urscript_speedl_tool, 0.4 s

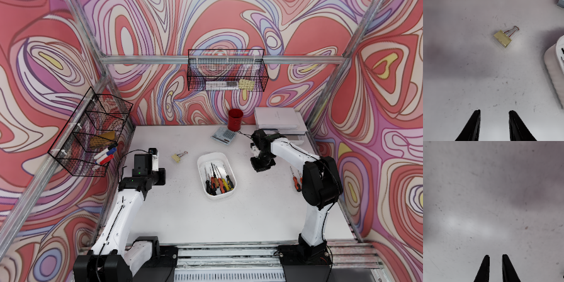R 237 820 493, 0 100 6, 97 -1 25, 14. L -233 733 422, 1 78 63, 100 -1 0, 30. Camera 898, 0 77 64, 100 0 0

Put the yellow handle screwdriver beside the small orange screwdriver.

speedl(in_tool([0.029, -0.111, -0.011, 0.02, 0.11, -0.14]), a=5) # right
rq_move(215) # right
speedl(in_tool([0.000, 0.000, 0.000, 0.00, 0.00, 0.00]), a=5) # left
rq_move(171) # left
